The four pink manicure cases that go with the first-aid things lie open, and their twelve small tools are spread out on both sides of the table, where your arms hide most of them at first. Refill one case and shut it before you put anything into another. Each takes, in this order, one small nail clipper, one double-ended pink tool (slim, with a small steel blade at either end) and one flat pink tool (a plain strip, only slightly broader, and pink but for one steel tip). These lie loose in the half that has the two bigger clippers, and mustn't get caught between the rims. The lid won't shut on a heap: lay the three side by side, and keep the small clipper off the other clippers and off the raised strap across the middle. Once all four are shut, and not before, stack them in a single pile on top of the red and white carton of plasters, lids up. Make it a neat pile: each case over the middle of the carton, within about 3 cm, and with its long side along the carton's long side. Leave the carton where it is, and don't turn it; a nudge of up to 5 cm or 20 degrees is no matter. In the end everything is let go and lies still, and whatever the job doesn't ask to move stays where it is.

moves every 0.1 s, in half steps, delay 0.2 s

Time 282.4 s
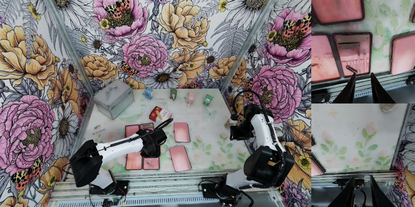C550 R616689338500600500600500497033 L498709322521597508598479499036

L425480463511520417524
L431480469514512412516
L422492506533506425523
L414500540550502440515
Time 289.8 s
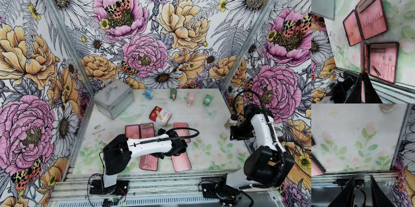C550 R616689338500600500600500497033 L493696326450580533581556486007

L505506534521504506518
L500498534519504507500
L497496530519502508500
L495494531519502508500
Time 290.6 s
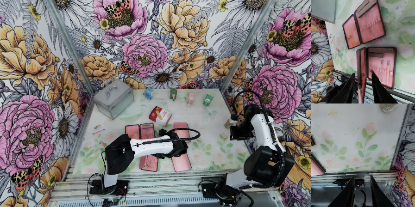C550 R616689338500600500600500497033 L494700328451578539581557489036

L502512506539508504500
L514504491541516504500
L538506482541526504500
L547510483541528504500
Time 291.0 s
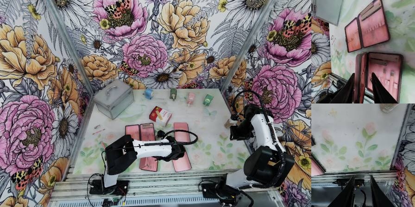C550 R616689338500600500600500497033 L492705329450572549581559496036

L532514483532526515500
L515514483522522524500
L533506485515516520500
L555498489511512513500
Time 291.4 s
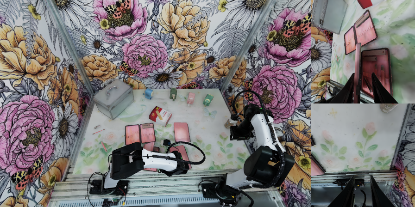C550 R616689338500600500600500497033 L498708324455563563578563493036

L572488496511510501500
L570484501511508494500
L537480503508506499500
L516482505508506504500
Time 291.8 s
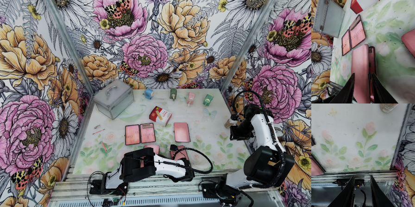C550 R616689338500600500600500497033 L507712321456558568574566491036

L501484504506506506500
L501484504506506506500
L501484504506506506500
L501484504506506506500
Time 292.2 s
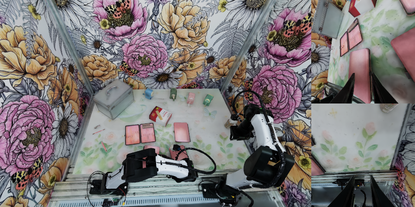C550 R616689338500600500600500497033 L510711321458559569575565491036

L501486504506504505500
L503490503505504503500
L503496501
hold
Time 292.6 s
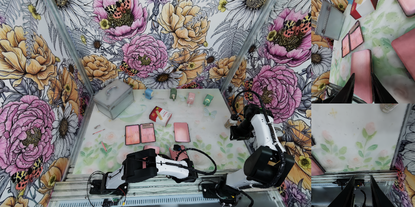C550 R616689338500600500600500497033 L510710322458556571574567491036

hold
hold
hold
hold
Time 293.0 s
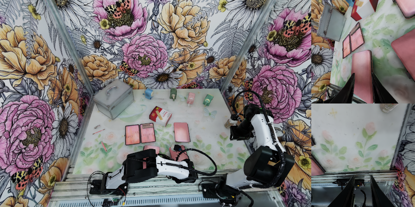C550 R616689338500600500600500497033 L510709322458555572573568491036

L495486504
L487474506497500499500
L461476529488512495500
L439478551478526490500
L419480574469538482500
L430486585464548474500
L431492587466554471500
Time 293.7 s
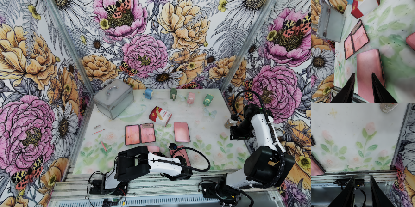C550 R616689338500600500600500497033 L501707326460559570571568483036

L430494585468560472500
L423490589478564478500
L423484594487570479500
L413486597496572487500
